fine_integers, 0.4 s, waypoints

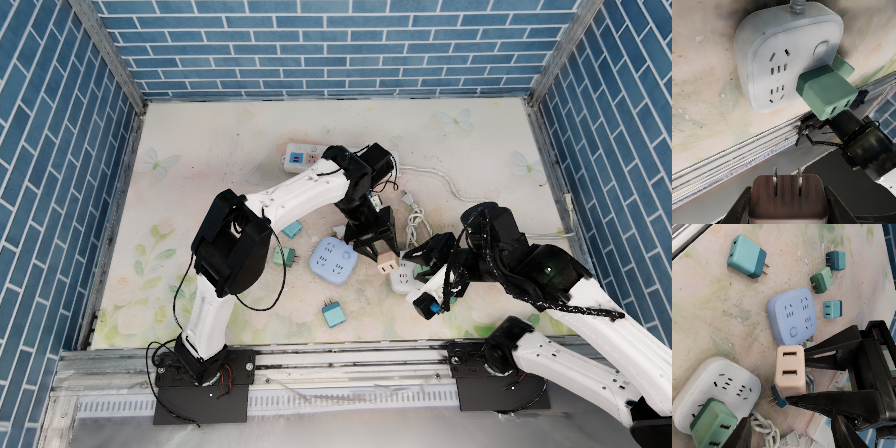R 148 -120 184, 28 64 -71, 54 51 67, 48. L 199 -76 124, -48 -49 -73, 11 -85 51, 40. Camera -131 50 901, 46 -3 -89, -3 -100 1
14809,-12041,18373,9895,26895,11699,4793,19891,-7643,12432,25041,-429,-6771,4009

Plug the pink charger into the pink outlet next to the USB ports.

14542,-11413,18156,9194,27182,11786,4726,19005,-8518,13330,24470,-549,-7175,0
